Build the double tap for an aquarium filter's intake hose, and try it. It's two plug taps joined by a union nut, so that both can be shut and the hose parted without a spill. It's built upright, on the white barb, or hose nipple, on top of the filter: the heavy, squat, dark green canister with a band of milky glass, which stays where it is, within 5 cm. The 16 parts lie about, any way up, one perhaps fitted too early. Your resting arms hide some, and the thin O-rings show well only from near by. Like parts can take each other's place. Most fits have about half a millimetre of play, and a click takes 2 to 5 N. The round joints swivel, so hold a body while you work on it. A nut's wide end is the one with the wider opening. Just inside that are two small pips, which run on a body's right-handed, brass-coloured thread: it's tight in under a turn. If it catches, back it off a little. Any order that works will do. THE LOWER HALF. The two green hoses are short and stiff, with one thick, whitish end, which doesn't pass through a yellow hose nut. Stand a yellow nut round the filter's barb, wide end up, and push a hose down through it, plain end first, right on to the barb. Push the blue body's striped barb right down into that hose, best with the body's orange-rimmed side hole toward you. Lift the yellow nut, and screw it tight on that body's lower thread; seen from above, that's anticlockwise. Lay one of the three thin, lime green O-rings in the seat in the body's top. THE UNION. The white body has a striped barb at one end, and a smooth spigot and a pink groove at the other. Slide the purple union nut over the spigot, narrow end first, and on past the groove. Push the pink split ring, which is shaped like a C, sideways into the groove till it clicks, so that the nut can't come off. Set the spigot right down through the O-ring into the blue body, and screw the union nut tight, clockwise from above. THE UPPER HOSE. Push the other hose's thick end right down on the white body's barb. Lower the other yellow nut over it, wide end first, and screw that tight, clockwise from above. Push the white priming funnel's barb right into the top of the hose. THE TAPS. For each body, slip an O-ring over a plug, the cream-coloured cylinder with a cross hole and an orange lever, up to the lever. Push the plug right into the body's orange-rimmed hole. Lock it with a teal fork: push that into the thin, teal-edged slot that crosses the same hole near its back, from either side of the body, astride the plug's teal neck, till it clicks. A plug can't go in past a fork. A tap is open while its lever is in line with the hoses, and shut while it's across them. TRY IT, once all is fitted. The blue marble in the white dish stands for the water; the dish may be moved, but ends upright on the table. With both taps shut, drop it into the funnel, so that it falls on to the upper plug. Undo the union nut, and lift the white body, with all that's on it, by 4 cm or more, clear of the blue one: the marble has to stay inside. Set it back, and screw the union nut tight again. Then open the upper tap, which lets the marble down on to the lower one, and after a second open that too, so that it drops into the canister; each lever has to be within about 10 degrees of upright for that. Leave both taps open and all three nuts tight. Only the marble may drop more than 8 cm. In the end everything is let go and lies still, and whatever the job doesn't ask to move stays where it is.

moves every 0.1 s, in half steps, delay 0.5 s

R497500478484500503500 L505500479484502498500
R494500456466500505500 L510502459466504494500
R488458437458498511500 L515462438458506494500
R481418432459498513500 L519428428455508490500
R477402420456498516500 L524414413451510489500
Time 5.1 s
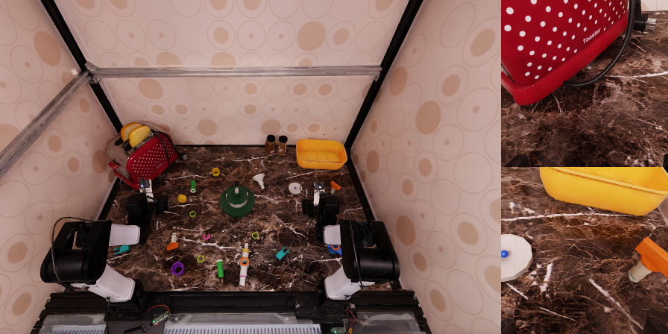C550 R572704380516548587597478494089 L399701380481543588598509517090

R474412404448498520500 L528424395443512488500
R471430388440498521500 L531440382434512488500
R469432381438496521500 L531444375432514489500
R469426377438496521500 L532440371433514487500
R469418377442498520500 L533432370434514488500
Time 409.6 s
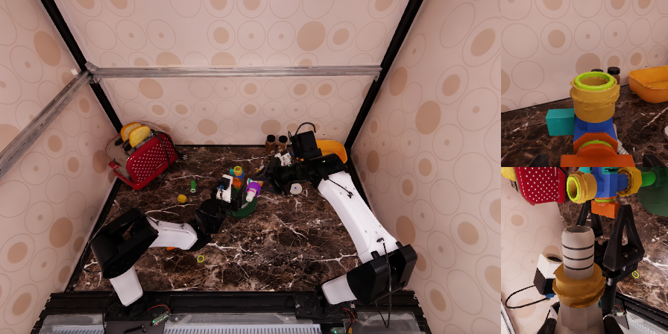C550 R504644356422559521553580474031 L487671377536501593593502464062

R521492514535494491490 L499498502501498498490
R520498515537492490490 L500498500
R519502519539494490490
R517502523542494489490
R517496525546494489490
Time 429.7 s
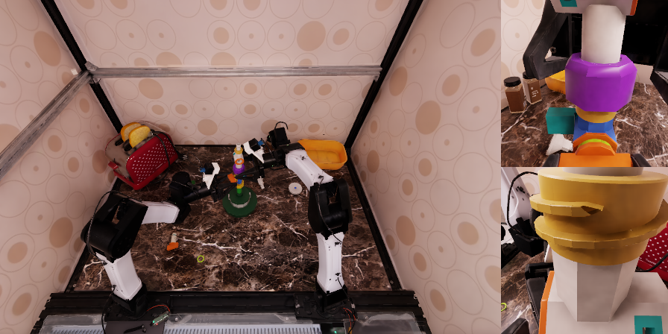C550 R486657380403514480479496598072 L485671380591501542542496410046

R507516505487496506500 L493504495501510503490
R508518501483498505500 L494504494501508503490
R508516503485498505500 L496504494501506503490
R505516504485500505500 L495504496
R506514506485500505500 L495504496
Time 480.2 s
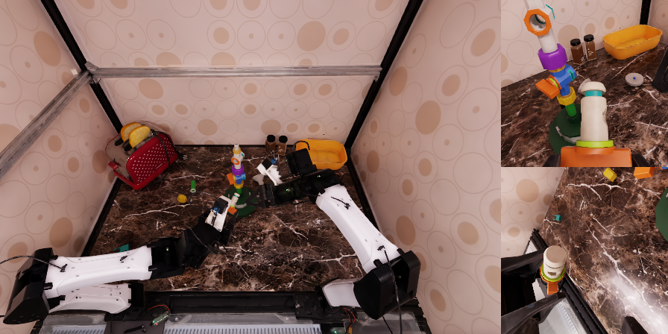C550 R503654344418557507553570548058 L484657341540528587588513455045

R517482517557476526500 L467512522466492537490
R514484520555476525500 L467512520467492535490
R509490524552476527500 L470516519470494532490
R505496527550478526500 L472518520473494529490
R500498530548478525500 L480518527479496522490
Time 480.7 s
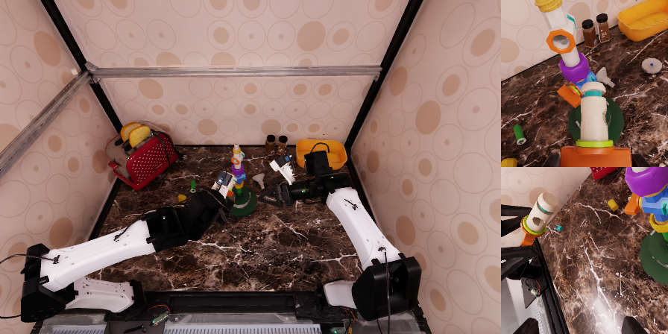C550 R511653349411544513540559570058 L482648350530547583588519457045

R498494531550478526500 L492512535485498518490
R491492533552478527500 L496512535491496514490
R487494531550478526500 L498510531494496511490
R482496534549482523500 L492512516495498509490
R480494538548484521500 L489510507495498509490
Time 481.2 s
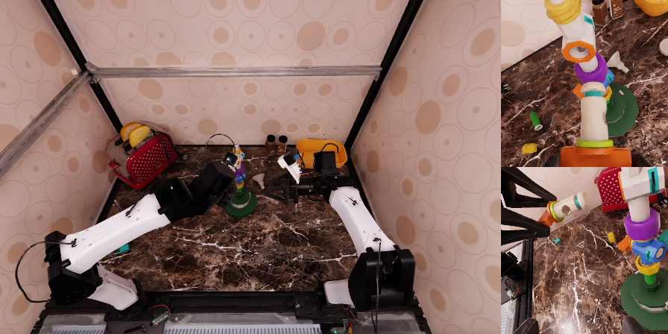C550 R514652357405527515524535590058 L480645358518563575587525458045

R472504539536486519500 L487508500495500509490
R462510537526484517500 L488508498497500508490
R453518543513490511500 L488512498497500508490
R451520549504496506500 L486512497497498508490
R462510542 L488514498495498507490
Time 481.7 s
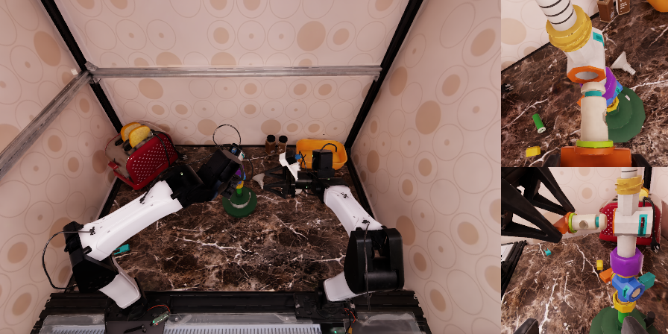C550 R512653366401511512513508599058 L482645364515565574588526460045

R461500546 L488512498495498507490
R460502543 L492508499
R467506533 L496506501
R465510526496504501500
R467506520495504502500
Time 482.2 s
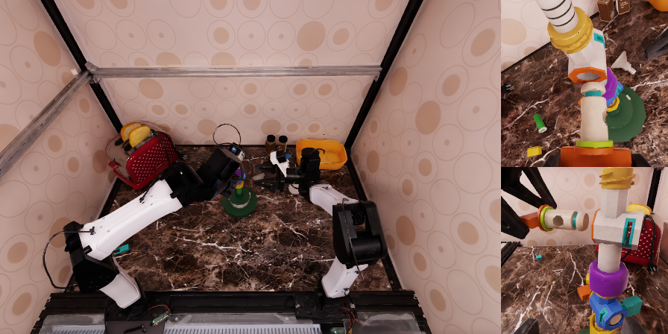C550 R503658375400505506506501600058 L482645364515566574587526459045

R468502519
R471504511
R477504507
R479502505
R481502506496502501500
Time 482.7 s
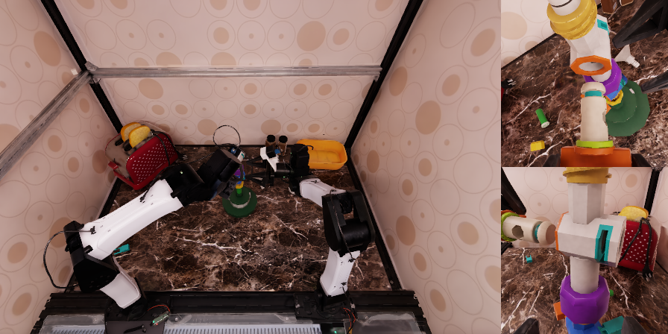C550 R496659381400504506506498600058 L480647364513568573587528459045

R482502504
R482504502496500501500
R483506500
R487506502
R492506504
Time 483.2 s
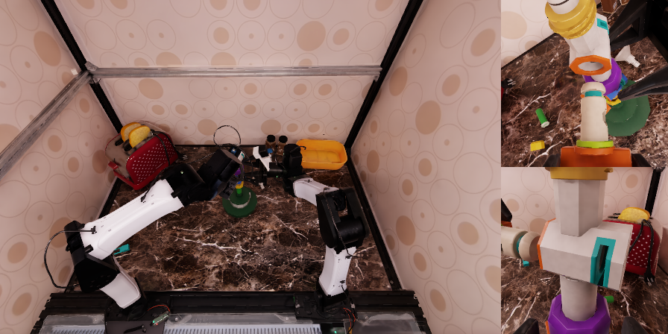C550 R490659382400504506506498600058 L480647364513568573587528459045

R498502506
R501502504
R499502504
R499504504
R499504502
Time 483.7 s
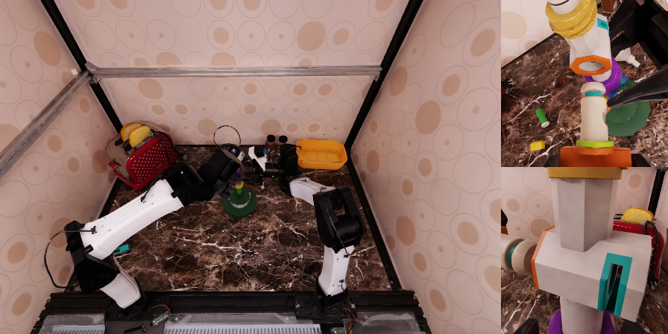C550 R487660382400504505505498600058 L480647364512568573587528459045

hold
hold
R500502500498498499472
R500502500498498499472
R500502500498498499485
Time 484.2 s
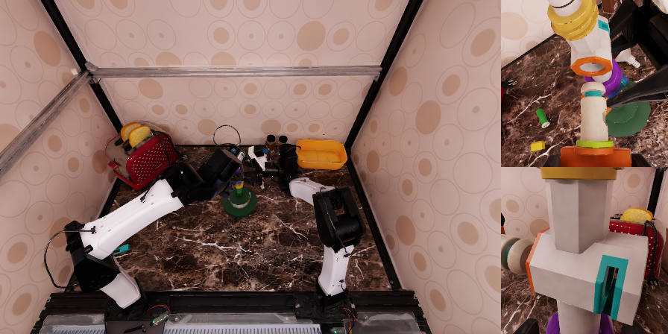C550 R487660382400504506506500600058 L480647364512567573587528459045

R500502500498498499491
R500502500498498499491
R501502498500498500491
hold
hold
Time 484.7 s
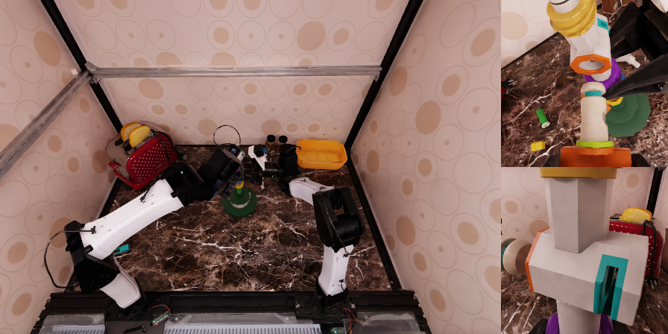C550 R487659382400503506506500600040 L480647364512567573587528459045

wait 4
L502498505
L505496510498502499490
L504496512
L504500508
L506506502
L506508500496504501490
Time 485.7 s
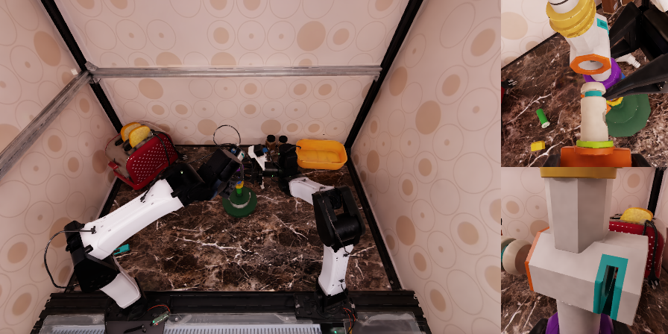C550 R486659382400503506506500600040 L480647364512567573587528459045

L506508500496504501490
L506508500496502501490
L507506498
L505506498
L505506498
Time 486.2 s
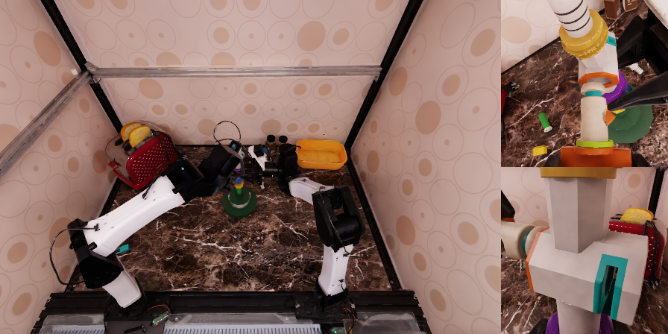C550 R486659382400503505505500600040 L481645367512566574587528460045

L505506498
L505506498
L505506498
L505506498
L505504498
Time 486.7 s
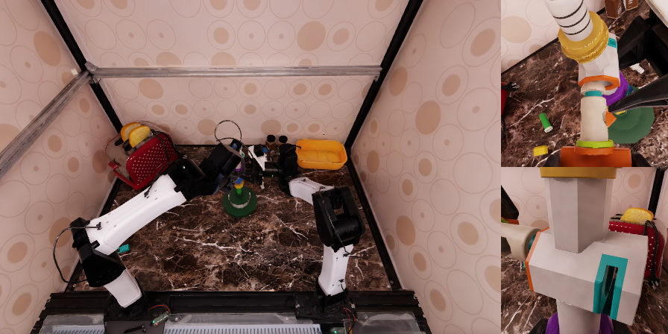C550 R486659382400503505505500600040 L481645368511567573587529460045

hold
hold
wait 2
L498498493
L496498488
L495496483
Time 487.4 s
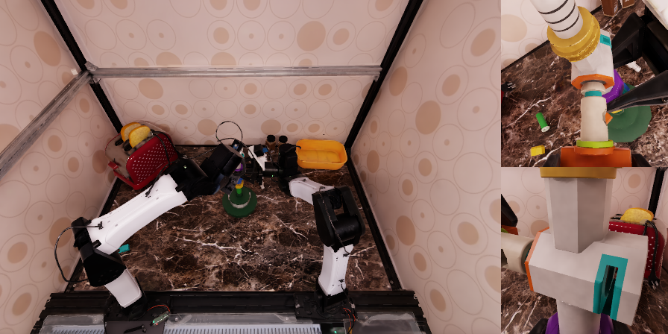C550 R486659382400503505505500600040 L481646367512568572587528459045

L492494480
L493494485
L491494490
L492494493
L491494495
L493494495
L495494496
L495494496
L496494494
L496494494
L496494494
L496494494
L495494496
L495494496
L495494496
L497492497
L496492499
L496492501
L497492501
L498492499
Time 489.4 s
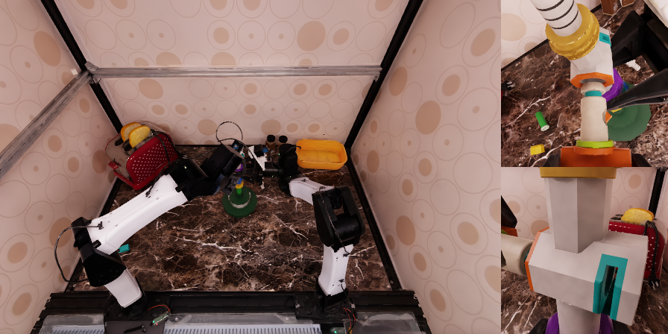C550 R487660382400503505505500600040 L481647367512569572587528459045

L500494500
hold
hold
hold
L504498501
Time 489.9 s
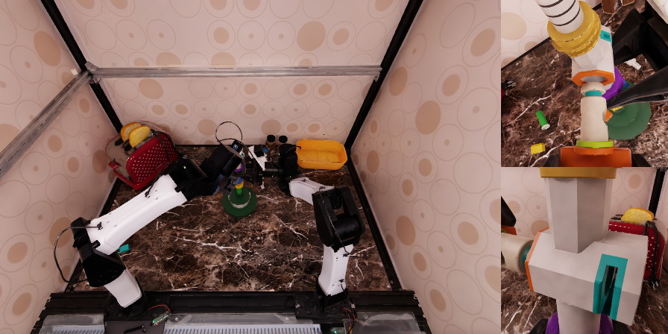C550 R487660382400503505505500600040 L481646367512569572587528459045

L506498502
L506500506
L507504509
L507510511
L509514512
L509520510494502504490
L509524510494502504490
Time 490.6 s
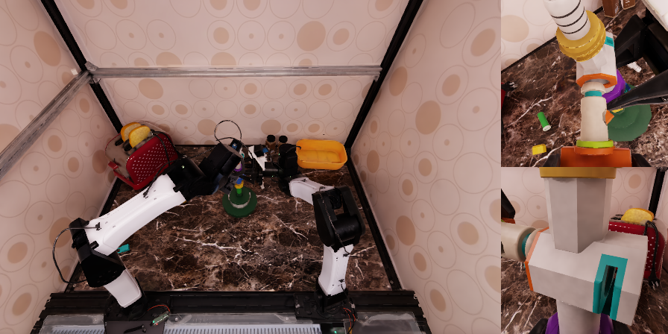C550 R487660382400503505505500600040 L481645367512567573587528460045

L509528510494502504490
L509530510494502506490
L509530510494502506490
L509530510494500504490
L510528508494500504490
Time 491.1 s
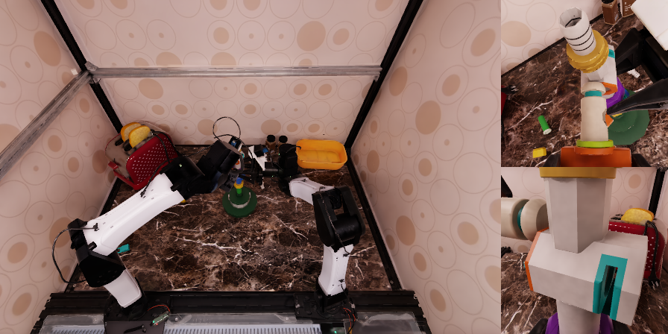C550 R487660382400503505505500600040 L481642367514566574588527460045

L508522507
L506514506
L505506504
hold
L501498496
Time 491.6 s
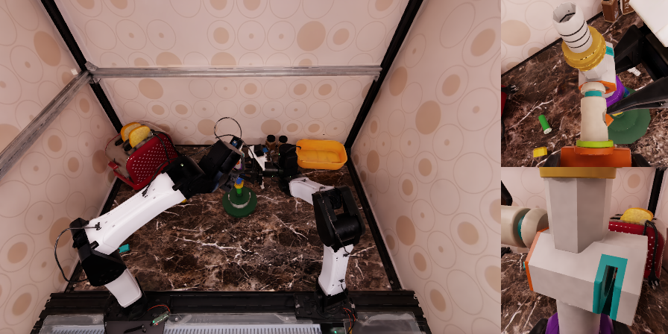C550 R487659383400503506506501600040 L482644368512567573587528459045

L499498496
L499498497
L499498497
L499498497
hold
